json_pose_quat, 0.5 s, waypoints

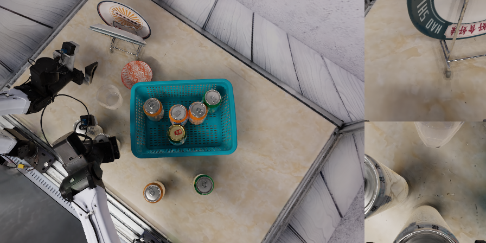R 192 74 142, 37 36 -86, 69 -73 -1, 75. L 382 336 85, 87 13 -48, 11 -99 -6, 88. Camera 277 -188 960, 15 11 -98, 59 -81 0
{"right": {"position": [0.192, 0.074, 0.142], "rotation": [0.102, -0.896, -0.355, -0.247], "gripper": 0.075}, "left": {"position": [0.382, 0.336, 0.085], "rotation": [0.054, -0.861, -0.034, -0.505], "gripper": 0.088}}

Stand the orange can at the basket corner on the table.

{"right": {"position": [0.192, 0.072, 0.150], "rotation": [0.091, -0.908, -0.334, -0.237], "gripper": 0.077}}
